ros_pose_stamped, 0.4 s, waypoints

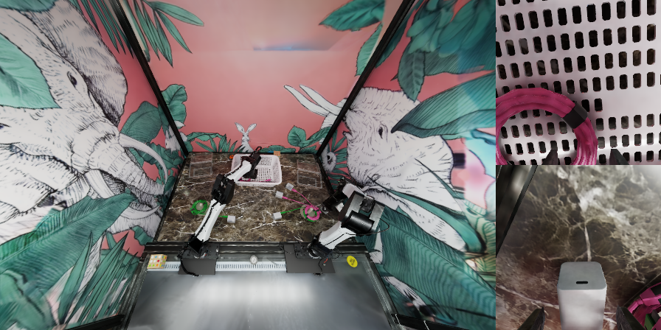R 235 -456 46, 0 0 -100, -54 84 1, 54. L 471 35 34, 24 -1 -97, -14 -99 -2, 38. Camera -119 63 900, 63 -1 -77, 0 -100 2
right_pose: {position: {x: 0.2353, y: -0.4564, z: 0.0465}, orientation: {x: 0.284, y: -0.959, z: -0.002, w: 0.002}}
right_gripper: {position: 0.0540}
left_pose: {position: {x: 0.4712, y: 0.0348, z: 0.0339}, orientation: {x: -0.991, y: 0.069, z: -0.118, w: 0.004}}
left_gripper: {position: 0.0381}

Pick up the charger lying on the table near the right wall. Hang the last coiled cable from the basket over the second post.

right_pose: {position: {x: 0.2389, y: -0.4549, z: 0.0247}, orientation: {x: 0.287, y: -0.958, z: 0.000, w: -0.002}}
right_gripper: {position: 0.0537}
left_pose: {position: {x: 0.4770, y: 0.0315, z: 0.0288}, orientation: {x: -0.989, y: 0.068, z: -0.130, w: -0.005}}
left_gripper: {position: 0.0385}
